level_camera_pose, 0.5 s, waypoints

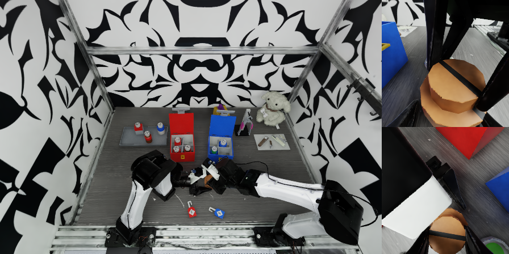R 106 812 347, -45 81 38, 64 -1 77, 41. L 95 868 357, 98 22 5, 6 -2 -100, 64. Camera 892, 1 78 63, 100 -1 0
R527703337455581538564499577041 L524717339598522505506498400064

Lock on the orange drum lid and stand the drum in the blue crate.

R527699337454581537561498579030 L513714337598521501501500400064
